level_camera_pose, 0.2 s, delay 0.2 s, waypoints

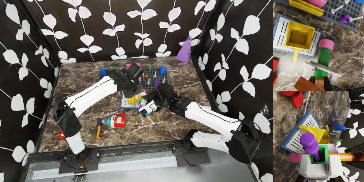R 44 710 407, -64 62 46, -43 -78 45, 31. L -7 681 442, 29 90 33, 89 -38 26, 13. Camera 880, -1 84 55, 100 1 0
R511678352436562546457422545031 L498670361529590533589462526013

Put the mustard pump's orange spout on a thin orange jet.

R511678352437562546456422545000 L497671361525590535589464529000
